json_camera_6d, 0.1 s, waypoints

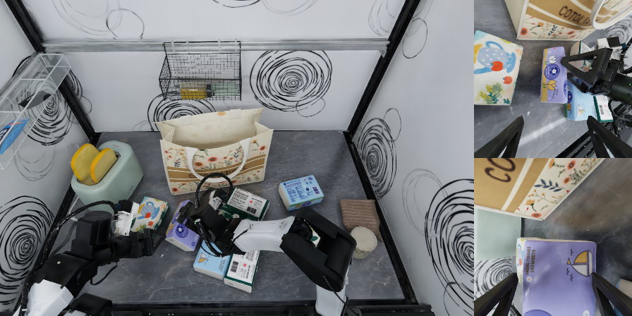R -140 194 874, -52 -5 85, 68 58 45, 93. L -243 224 771, 53 -1 85, 83 -18 -53, 86. Camera 879, 1 -64 -77
{"right": {"position": [-0.140, 0.194, 0.874], "rotation": [0.514, -0.813, 0.272, 0.679, 0.580, 0.451], "gripper": 0.093}, "left": {"position": [-0.243, 0.224, 0.771], "rotation": [-0.155, -0.984, 0.087, 0.831, -0.177, -0.527], "gripper": 0.086}}

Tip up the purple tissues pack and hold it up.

{"right": {"position": [-0.122, 0.218, 0.886], "rotation": [0.476, -0.834, 0.280, 0.743, 0.551, 0.378], "gripper": 0.093}, "left": {"position": [-0.243, 0.225, 0.771], "rotation": [-0.149, -0.985, 0.091, 0.830, -0.175, -0.530], "gripper": 0.085}}
